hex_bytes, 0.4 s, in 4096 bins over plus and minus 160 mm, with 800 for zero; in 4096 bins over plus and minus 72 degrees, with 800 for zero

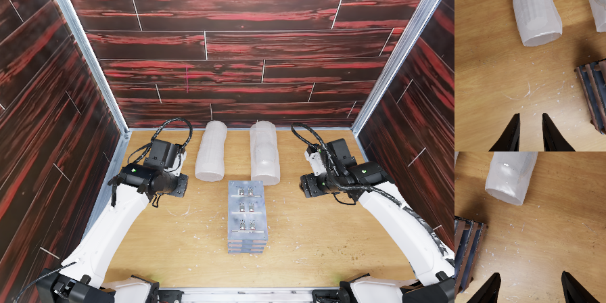R 265 667 405, -12 88 46, 97 0 26, 62. L -159 665 406, 13 87 47, 97 0 -26, 20. Camera 890, 0 78 63, 100 1 0

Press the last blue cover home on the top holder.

8008008008008008004D98017FC80A800800800C53
